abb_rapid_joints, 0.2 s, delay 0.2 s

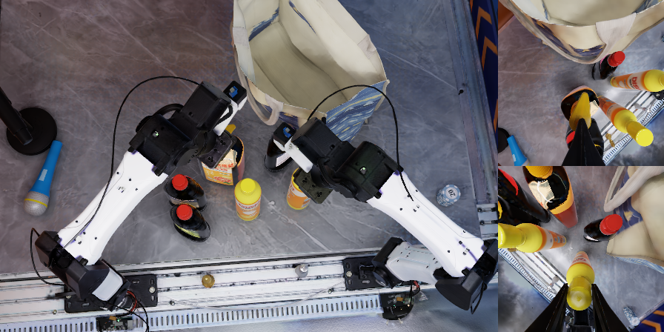R joints 45 72 78 -77 -1 0, 179 -124 232, 24 24 -94, 70 -71 0, 30. L joints -44 93 102 -74 1 0, 256 44 266, 31 -31 -90, -71 -71 0, 0. Camera -112 13 1376, 27 -2 -96, -8 -100 0
T_ROB_R: MoveAbsJ [44.6,72.0,78.4,-76.6,-1.2,-0.4], vmax, fine, tool0;
T_ROB_R: g_MoveTo 30.1;
T_ROB_L: MoveAbsJ [-44.3,92.7,101.7,-73.6,1.1,0.0], vmax, fine, tool0;
T_ROB_L: g_MoveTo 0.0;

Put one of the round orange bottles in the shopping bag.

T_ROB_R: g_MoveTo 0.0;
T_ROB_L: MoveAbsJ [-44.1,94.7,105.9,-78.3,1.1,0.8], vmax, fine, tool0;
